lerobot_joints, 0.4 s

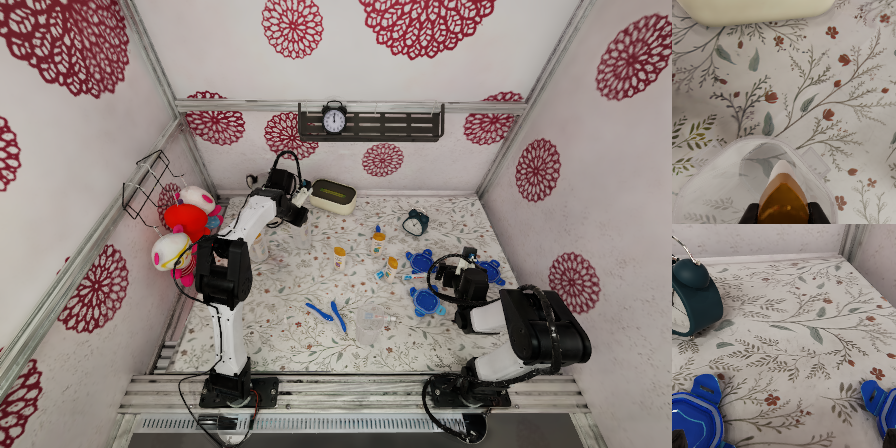R joints -4 91 13 55 10 1, 355 -349 93, 92 -21 -33, -20 -98 4, 93. L joints -12 119 103 -43 12 16, 503 168 151, 45 -30 -84, -52 -85 3, 22. Camera -130 53 879, 64 0 -77, 0 -100 0
{"right_j1.pos": -3.6, "right_j2.pos": 90.7, "right_j3.pos": 12.7, "right_j4.pos": 55.3, "right_j5.pos": 9.7, "right_j6.pos": 1.1, "right_grip.pos": 100, "left_j1.pos": -11.8, "left_j2.pos": 119.3, "left_j3.pos": 102.5, "left_j4.pos": -43.4, "left_j5.pos": 12.2, "left_j6.pos": 16.1, "left_grip.pos": 24}

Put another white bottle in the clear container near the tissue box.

{"right_j1.pos": -3.6, "right_j2.pos": 90.7, "right_j3.pos": 12.7, "right_j4.pos": 55.3, "right_j5.pos": 9.7, "right_j6.pos": 1.1, "right_grip.pos": 100, "left_j1.pos": -11.4, "left_j2.pos": 117.0, "left_j3.pos": 97.4, "left_j4.pos": -38.7, "left_j5.pos": 13.4, "left_j6.pos": 16.1, "left_grip.pos": 18}
